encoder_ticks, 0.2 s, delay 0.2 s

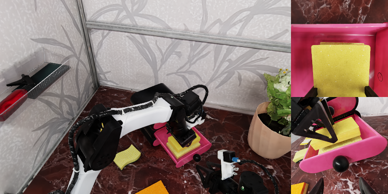R joints 28 96 14 66 -18 15, 298 -84 95, 66 71 -26, 63 -70 -33, 52. L joints -37 119 102 -52 2 6, 380 6 122, 25 -25 -94, -69 -72 0, 55. Camera -110 29 760, 72 20 -66, 27 -96 0
2372,3136,2210,2794,1839,2221,52,1626,3399,3205,1452,2076,2119,55

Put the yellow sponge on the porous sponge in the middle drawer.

2372,3136,2210,2794,1839,2221,52,1627,3404,3171,1495,2075,2118,49
